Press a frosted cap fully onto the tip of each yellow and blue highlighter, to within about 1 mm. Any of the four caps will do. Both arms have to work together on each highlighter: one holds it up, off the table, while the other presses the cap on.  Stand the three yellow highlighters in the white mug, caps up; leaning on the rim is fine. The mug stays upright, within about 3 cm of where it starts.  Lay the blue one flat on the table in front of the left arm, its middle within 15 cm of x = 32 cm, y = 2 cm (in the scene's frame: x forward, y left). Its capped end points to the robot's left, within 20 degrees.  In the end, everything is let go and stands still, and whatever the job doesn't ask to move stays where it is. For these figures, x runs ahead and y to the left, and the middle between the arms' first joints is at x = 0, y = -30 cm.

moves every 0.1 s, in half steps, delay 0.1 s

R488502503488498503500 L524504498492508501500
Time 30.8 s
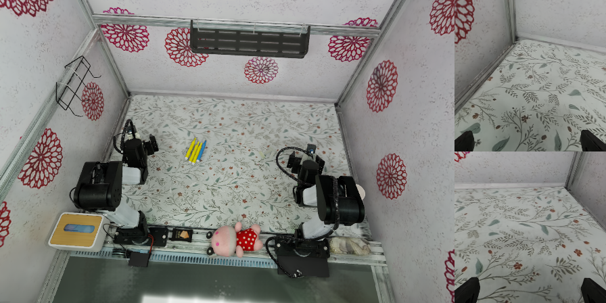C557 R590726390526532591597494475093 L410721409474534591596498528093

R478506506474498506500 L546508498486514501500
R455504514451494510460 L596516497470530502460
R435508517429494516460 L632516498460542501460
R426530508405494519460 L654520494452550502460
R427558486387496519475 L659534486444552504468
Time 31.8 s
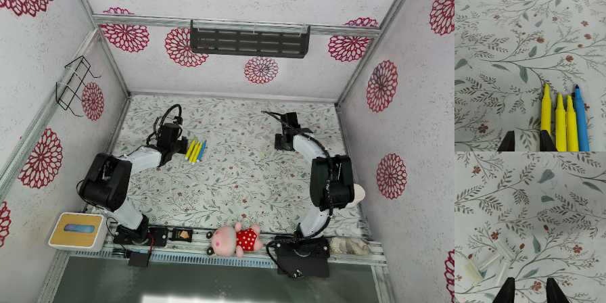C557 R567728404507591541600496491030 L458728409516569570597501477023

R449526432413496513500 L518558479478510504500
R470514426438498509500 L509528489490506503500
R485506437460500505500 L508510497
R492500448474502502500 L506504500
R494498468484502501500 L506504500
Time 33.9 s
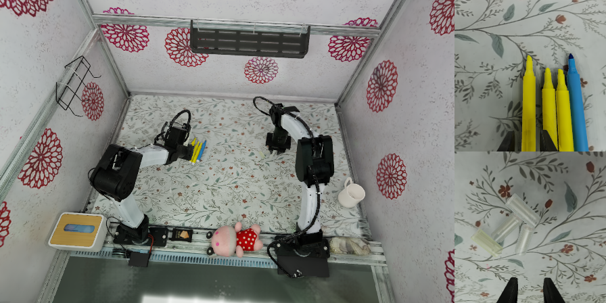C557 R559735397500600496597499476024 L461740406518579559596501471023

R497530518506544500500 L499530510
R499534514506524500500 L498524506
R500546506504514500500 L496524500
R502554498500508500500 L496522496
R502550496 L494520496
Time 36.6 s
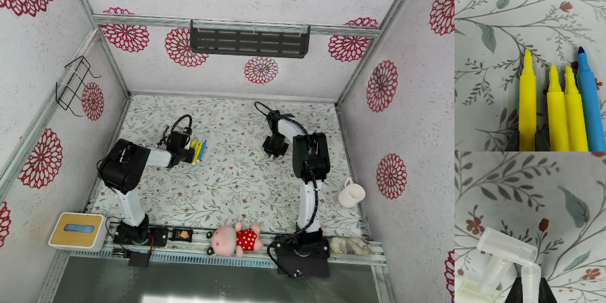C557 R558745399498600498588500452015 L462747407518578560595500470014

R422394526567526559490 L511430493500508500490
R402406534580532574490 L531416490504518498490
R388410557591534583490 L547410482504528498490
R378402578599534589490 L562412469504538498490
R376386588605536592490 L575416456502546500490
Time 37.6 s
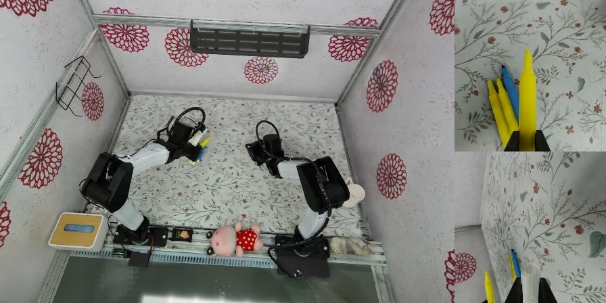C557 R526728403450551570537586464015 L477725397539578549579500438014

R405364515582520574490 L566424447502546498490
R430370501565512559490 L549436456502536498490
R460380499549508542490 L537446465500528498490
R495400508536510529490 L524456474502518498490
R509428511525510518490 L517462483502512498490
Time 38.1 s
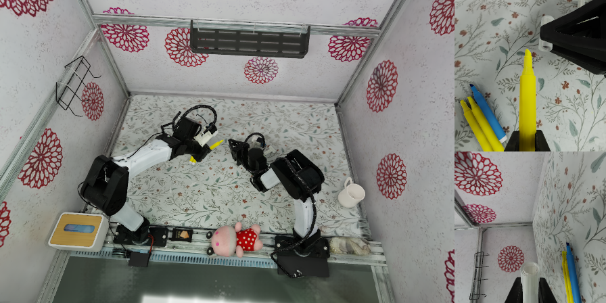C557 R508719404445513582508599490015 L487717390548579538563500422014

R511448509519508513490 L513466487504508496490
R509458507515506509490 L513464491504506496490
R506462506515504507490 L514462495506504494490
R506464506515504507490 L514462495506504494490
R506468506513504507490 L512464497506504494490
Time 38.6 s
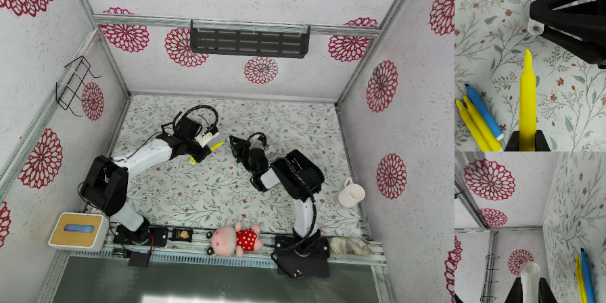C557 R509714405447506584504600495015 L487717388549579536561499420014

R504476504510502503490 L508476497504502496490
R504486504 L504490498
R502494502
L498504500
L498504502
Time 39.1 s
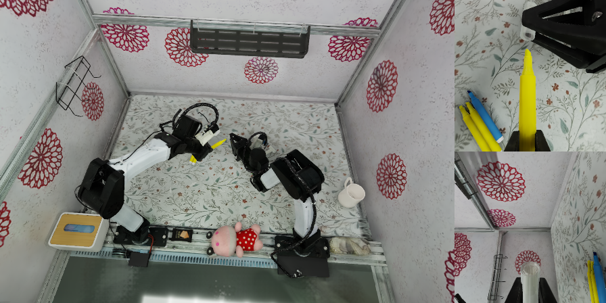C557 R509711405447501585501600500015 L489712388551577537559500420014

hold
hold
hold
R494502494
R489504489498496500490
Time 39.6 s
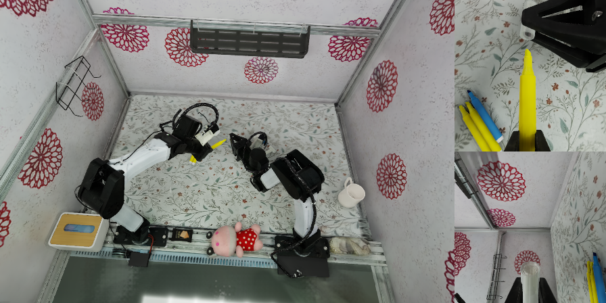C557 R509711405447501585502600500015 L489712388551577537559500419014

R489504489
R493504490
R493504492
R493504490
R493504492
R493504492
R493504492
R496504494
R498502496
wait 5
R492498495
R483498489500496500490
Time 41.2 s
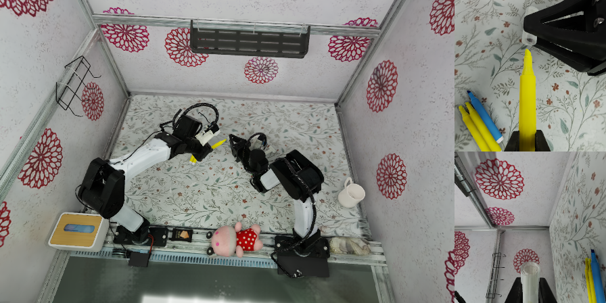C557 R509712404446501584502600499015 L489713388551577537559500419014

R475498484500494500490
R475498482500492500490
R468498478500490500490
R460498473500488500490
R462496475502488502490
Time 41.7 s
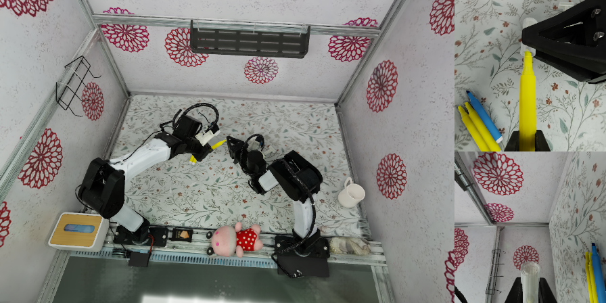C557 R505712401444502583502600499015 L489713388551577537559500419014

R468496480502490502490
R455492469502480502490 L515480515509500491490
R436492453504468502490 L528462526517502485490
R417492436504458502490 L541442535524504478490
R399492418504446502490 L552424546532504471490
R384492399504434502490 L564404553539506465490
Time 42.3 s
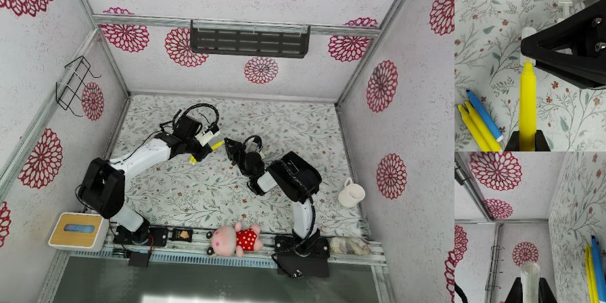C557 R503712399442502582502600499015 L489713388551578537558500419014

R381494391502430502490 L573384561545508460490
R383494391502430502490 L571386561545508460490
R383494393502430502490 L571386561545508460490
R383494393502430502490 L571386561545508460490
R383492393502430502490 L571386561545508460490
R412494423502448502490 L554416546534504471490
R440494453502466502490 L535446533523502480490
R472494480502484502490 L515474517511500491490
R504494506502502502490 L496500502500498500490
R502494504
R500494502
R498494502
R498494502
R500494502
R500494502
R498494502
R498494502
R498496502
R498494502
R498496502
R498496502
R498496502
R498496502
R498496502
R498496502
R498496500
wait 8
L494494494500500500516
L489488491500500500516
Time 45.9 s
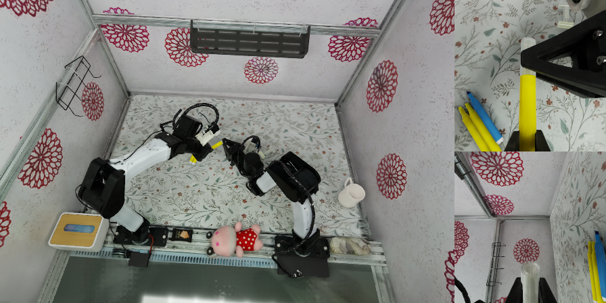C557 R502712399441501581502600499015 L489713388552577537559500419015

R513496507500502500490 L471482488498492500514
R529506516496508496490 L453478486498486502500
R565508537494518494490 L429512510498462502494
R597502555493528492490 L410552533494442504494
R628492544492540481490 L398592558492424507500
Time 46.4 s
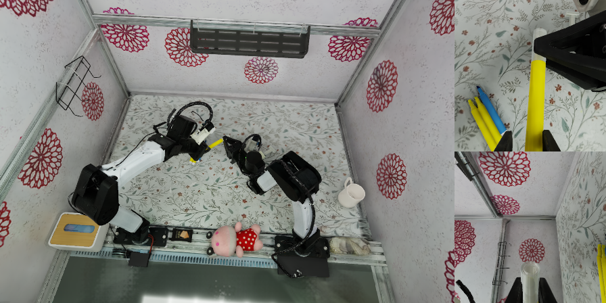C557 R504709401442498581499600502015 L485710388552574543566498425025

R649482527492550469490 L374610584493406513500
R659480484490558447490 L388608581497414512500
R661502451482564427490 L425592562500434506500
R667526435473572412490 L459572539504460502500
R677542430466578404490 L476564528506476502500
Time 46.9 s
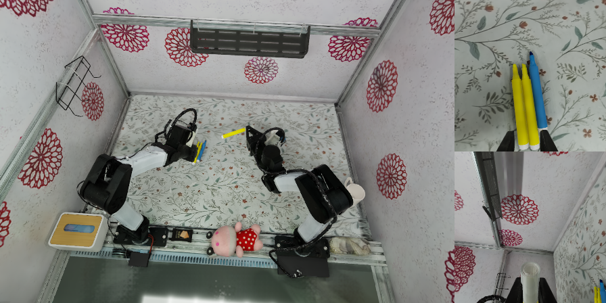C557 R528694402467499594514599506015 L468730399524579556593499462023

R683554428458580399490 L487550517504488502500
R686562421452580395490 L491540511504494502500
R686562415440574394490 L495524508
R690562411430570395490 L494514504
R691552407422568396490 L494512502
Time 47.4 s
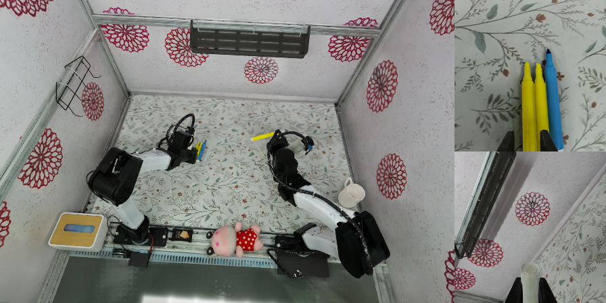C557 R557686389512512599554583484015 L466738401521577561595498470023

R687534405420566398490 L492512499496502506500
R683524399418564400490 L490516495494502506500
R680520394416562402490 L489518493494502506500
R674518390419560414490 L491516493494502506500
R664510391426558426490 L494512494494502506500
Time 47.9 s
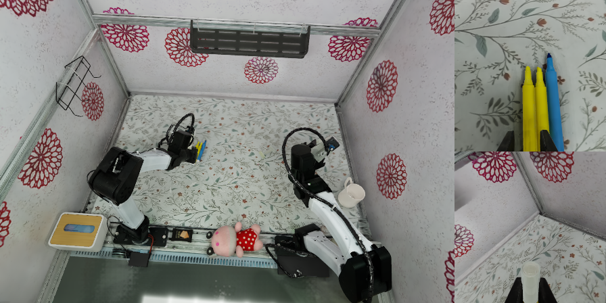C557 R589684376557524579569537438015 L466738402521576562595498470023

R648512396440556449490 L494510494496502504500
R637516401453554468490 L496506494
R629528404463552483490
R623534406467552491490
R606544421474542496490
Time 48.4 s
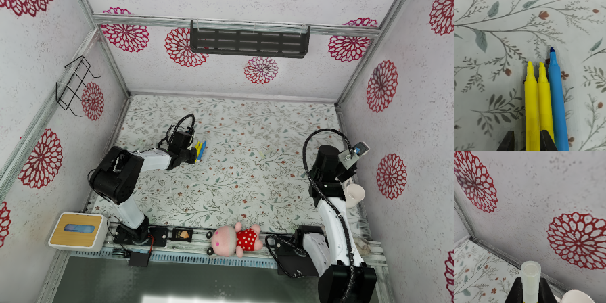C557 R618681359586521547546509412015 L466739401519577560595500469023

R594552439476534498490
R569570462480518500490
R551584482480508502490
R525600492484500503490
R512604495486500501490
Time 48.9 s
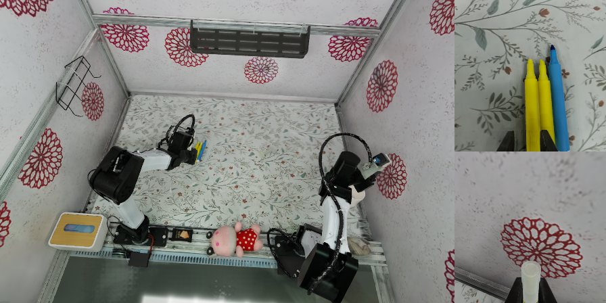C557 R635689351593522528528503404015 L465740401519578560595500469023

R497604488490500501490
R491602485492502499490
R490596481494504498490
R491594483494504498490
R497574482496506498490
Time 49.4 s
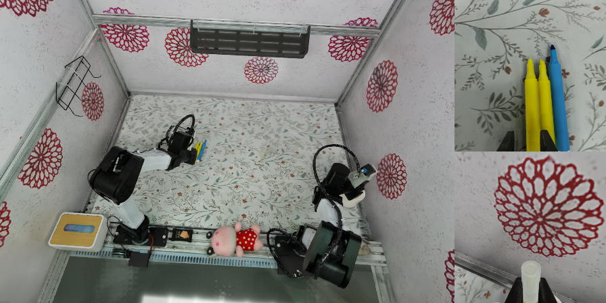C557 R635709351592525530531500405015 L465740401519578560595500469023

R498554480498508496490
R500526480500508496490
R500514478498508496490
R500512476496508498490
R498520474490508501490
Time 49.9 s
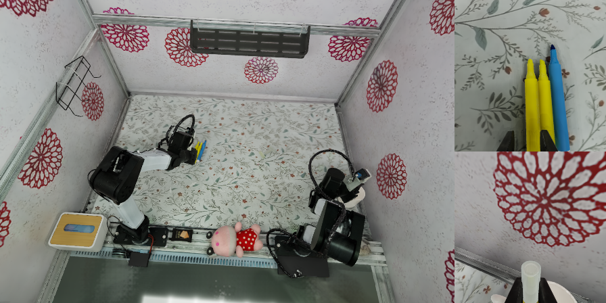C557 R634715352592522532532503405015 L465740401519578560595500469023

R498528472486508501490
R498530470484508503490
R498528474486508503490
R499518482488506503490
R499514488492504501490
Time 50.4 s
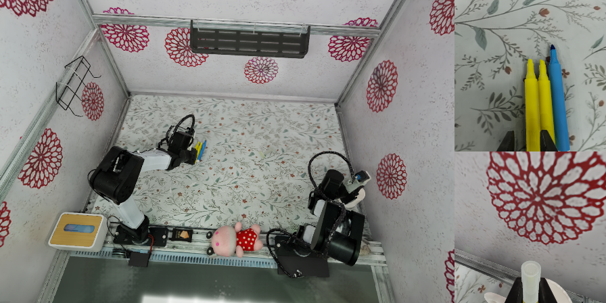C557 R634716350593522529529501404015 L465740401519578560595500469023

R498510494494502500490
R498506498
hold
hold
hold
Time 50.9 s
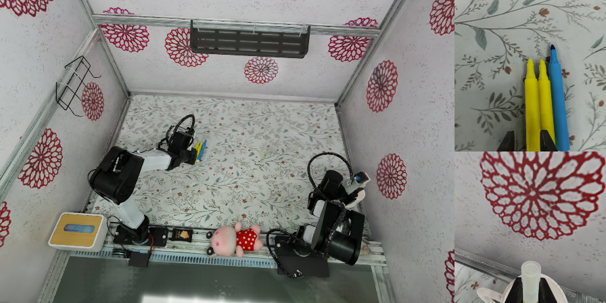C557 R634718348594524526528498404015 L465740401519578560595500469023

hold
hold
hold
R500498502500498500514
R500498502500498500511
R500498502500498500509
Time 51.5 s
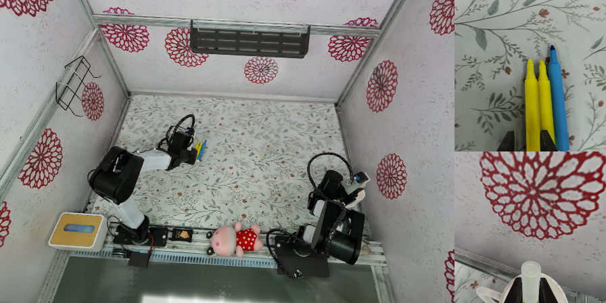C557 R634718348593524526528498404021 L465740401519578560595500469023

hold
hold
hold
R494488498
R486480497
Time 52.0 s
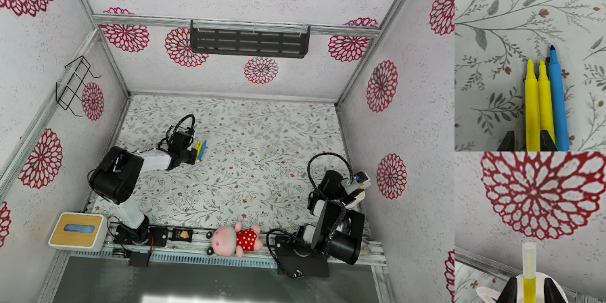C557 R634718348593524527528498404025 L465740401519578560595500469023

R466464497500498504500
R450458498497498508500
R427460522490492525500
R411476539481486540500
R394498556470478554500
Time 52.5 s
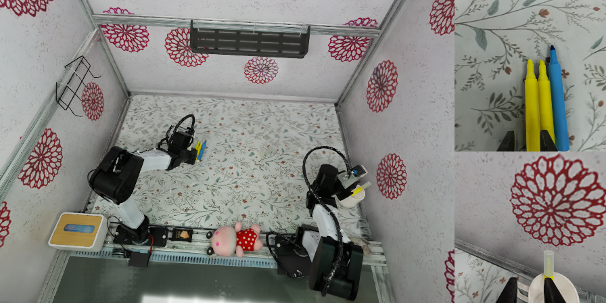C557 R624705354589525538538506407025 L465740401519578560595500469023

R386518555463476563500
R380528556459472567500
R374524558461470569500
R374534558461474569500
R372542560461480569500
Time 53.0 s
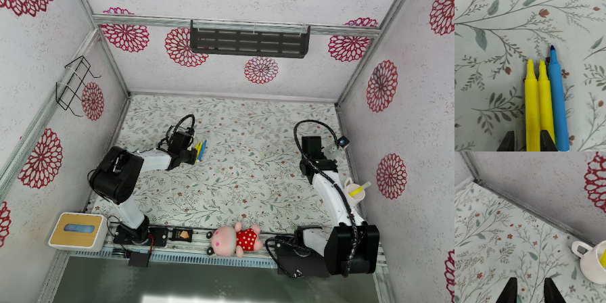C557 R601701374563560549556508417025 L465740401519578560595500469023

R376574560453490564500
R376592556449498560500
R378600556446504558500
R380598554446508556500
R382592553446510554500
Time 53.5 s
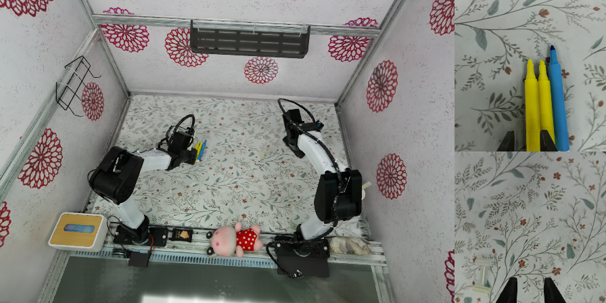C557 R577714392531589532559508420025 L465740401519578560595500469023

R382590551446510552500
R396588536449510546500
R411586519453508540500
R445568490464506527500
R468550478473506516500
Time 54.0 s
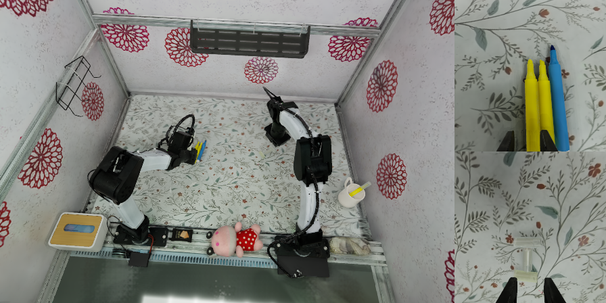C557 R558731407504600508556505417025 L465740401519578560595500469023

R486528471483504507500
R492518477486504501500
R496518476486504499500
R498518476486504499500
R500518476486504499500
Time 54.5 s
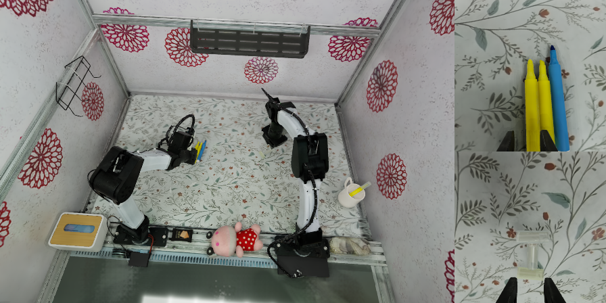C557 R555734407499600504555504416025 L465740401519578560595500469023

R500518478486504499500
R500516480488502497500
R501512486492502499500
R499504492
hold
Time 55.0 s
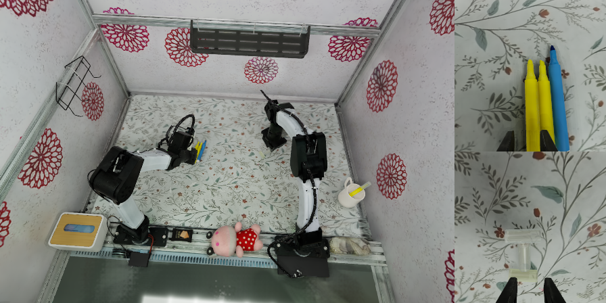C557 R555736404499600499553500415025 L465740401519578560595500469023

hold
hold
R496514504 L500512502500496500500
R492526507500498500500 L500520502
R491532509 L498526502498494500500
R492540507 L496532498496494502500
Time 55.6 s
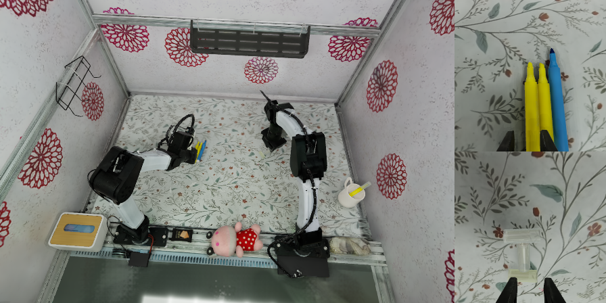C557 R555737404499600498553499415025 L466739402520577561595499470023

R494536506 L496538496496494504500
R497532508 L496538496496496504500
R497528510 L496536496496496504500
R497524510 L498530498
R499526508 L498530498
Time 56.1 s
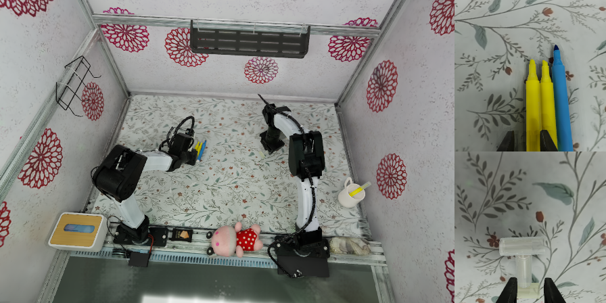C557 R554742404499600497554498416025 L465742402519576562596499472023

R498526506 L498532496
R498524506 L498534494494498504500
R498518506 L498530494494498504500
R498514506 L498526494
R498510504 L498522494
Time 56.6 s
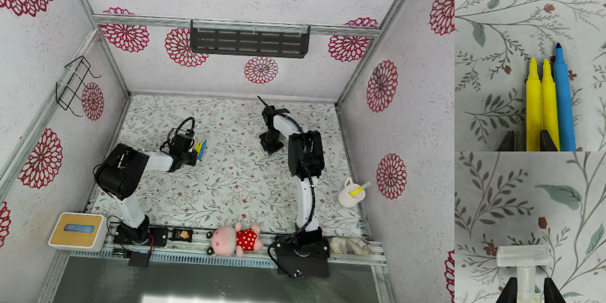C557 R554745404499600498554498416025 L465744402518576562596499472023

R498510504 L498522494
R498508504 L498520494
R498506502 L496516494
L498508496
hold
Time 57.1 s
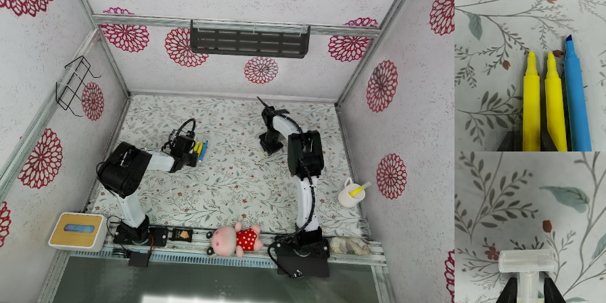C557 R554746405499600498554499416025 L465746402517578561596500473023

hold
hold
hold
hold
R502500500500498500474 L500500498500502500476
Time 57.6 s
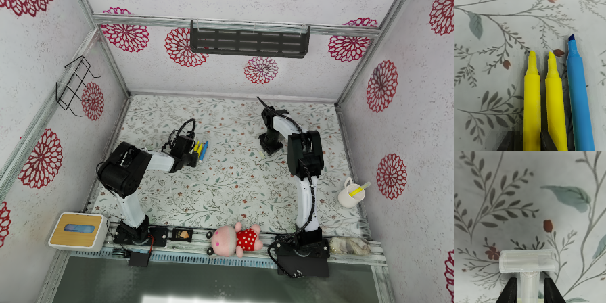C557 R554746405499600498554499416025 L465746402517578561596500473023

R502500500500498500474 L500500498500502500476
R502500500500498500486 L500500500500502500486
R500500500500498500486 L500500500500500500486
R500500500500498500486 L500500500500500498486
R502486500 L500496500
R500470500 L500492500
R490442503510500505490 L500480500
R480414506521500510490 L500468500
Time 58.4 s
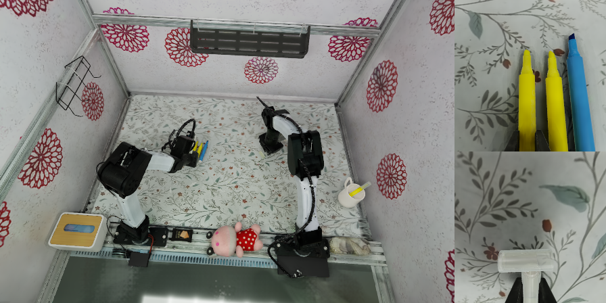C557 R554746404499600498554499416014 L465747402517578561596500473014

R453396512552502528490 L504452498500504500490
R427388518580504544490 L510436499502508498490
R406392529601506556490 L526420498504516496490
R392392557615506563490 L540410497506526496490
R384388577624508569490 L555408486506538496490
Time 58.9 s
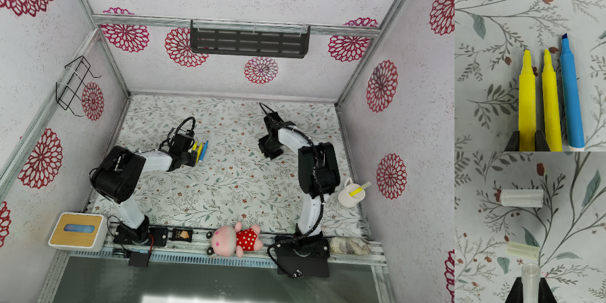C557 R546737397484596525551530419014 L465741399518579558595501470014

R382376583630508572490 L564410477504548498490
R380356588634508576490 L568412471504554498490
R380336582643508581490 L570412468502558498490
R381324567641506581490 L571410464504558498490
R384326551637506580490 L571408462504558498490
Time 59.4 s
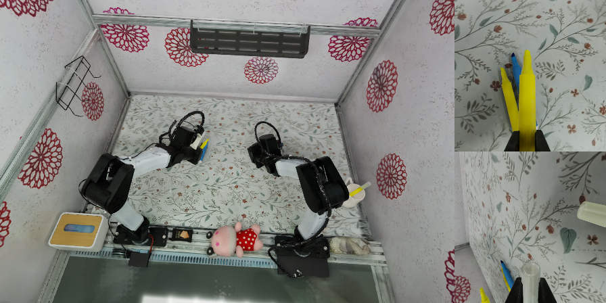C557 R529732401460561568532579448014 L476728395533579552584500446014

R394346524614502569490 L565414463504556496490
R402354502593498559490 L559418465502550496490
R425360492574496548490 L544434472502540496490
R451370494555498538490 L534444475504532496490
R486392505538502529490 L523458482504522496490
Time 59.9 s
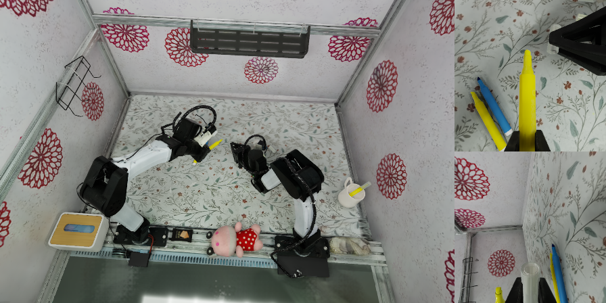C557 R510723402446519582512598485014 L486717390547579540565500424014

R503422510528506520490 L515464491504514496490
R505442510519504515490 L514460497506510494490
R505452508517504513490 L514458503508506493490
R504456506515504511490 L514460503507506491490
R504458506515504511490 L514460505507506491490
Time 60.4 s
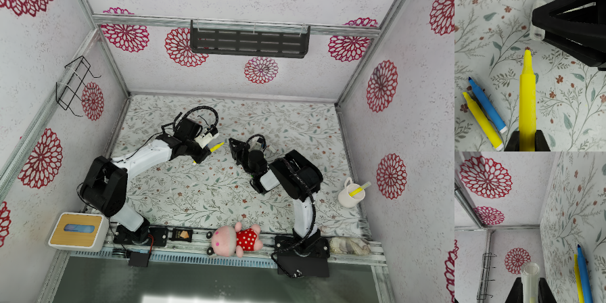C557 R509717403446508584505600494014 L487717387547580536561499421014

R502464506511502509490 L512464505507504491490
R502472504508500505490 L508474503506502496490
R500482504506500504490 L504488500
R498486502
R496490500
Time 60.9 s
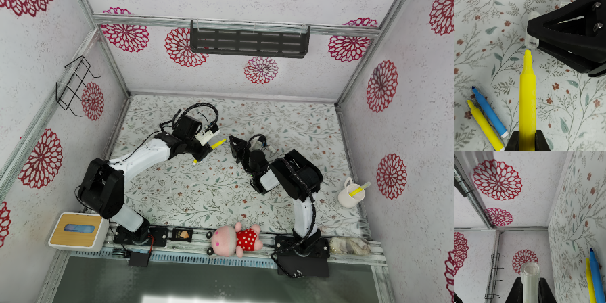C557 R509713403447502585502600499014 L489713388551578537560500420014

R498494502
R498496502
R498496502
hold
hold
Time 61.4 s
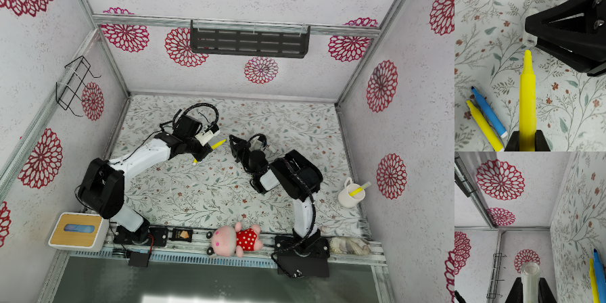C557 R509712404447501585501600500014 L489713388551578537560500420014

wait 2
R494502494
R487502491498496498490
R479502486498494498490
R470502480498492498490
R460500473500490500490
R457500469500488500490
R464498473500488500490
R464498475500488500490 L500498504
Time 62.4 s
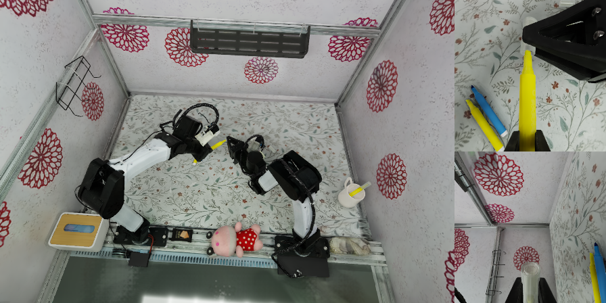C557 R506712402445501584502600499014 L488713387550578537559500419014

R449496460500478500490 L515480515509502491490
R430494445502466500490 L530460526517504483490
R423494436502460500490 L543442535522504476490
R403494419502448500490 L556422546530506470490
R388494400502438500490 L566402553537508463490
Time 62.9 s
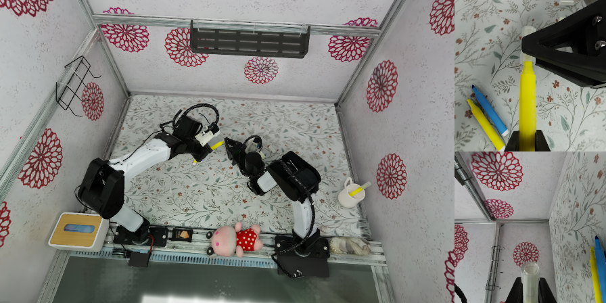C557 R503712400442501581502600500014 L488713388550578537559501419014

R383498389500432500490 L577384558545510456490
R387500390500434500490 L575386558545512458490
R387498392500434500490 L575386558545512458490
R387500392500434500490 L575386558545512458490
R387498392500434500490 L575386558545512458490
R416500422500452500490 L556418546532508469490
R444500450500470500490 L537448531520504478490
R476500478500488500490 L517476517509502489490
R510500503500506500490 L498502500498500498490
R506500502
R506500502
R504500500
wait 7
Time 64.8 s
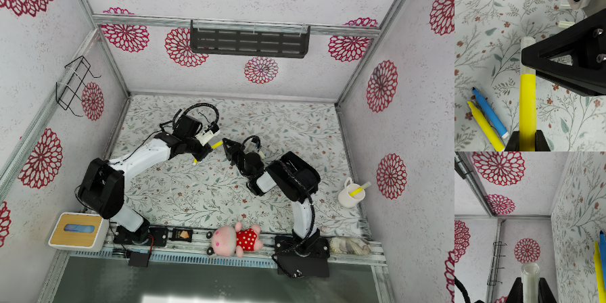C557 R502712399441500581501600501014 L489712388551577538559500419014

hold
R502504498
hold
R502504498
R502504500
